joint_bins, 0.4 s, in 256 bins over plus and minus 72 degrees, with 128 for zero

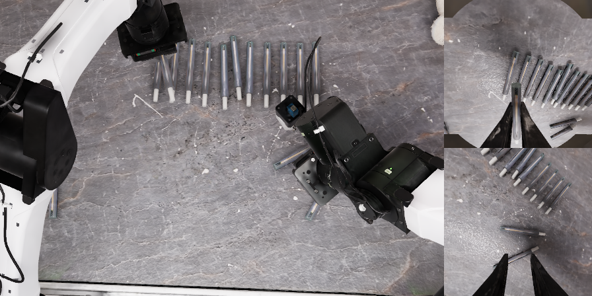R joints 40 76 43 -32 10 -3, 250 -136 95, 44 14 -89, 60 -78 18, 35. L joints -23 136 123 -72 3 -36, 444 107 83, 7 -8 -99, 23 -97 10, 13. Camera 6 13 838, 33 -1 -94, -2 -100 0

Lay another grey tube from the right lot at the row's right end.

123 139 140 121 122 59 98 131 136 130 134 129 145 0
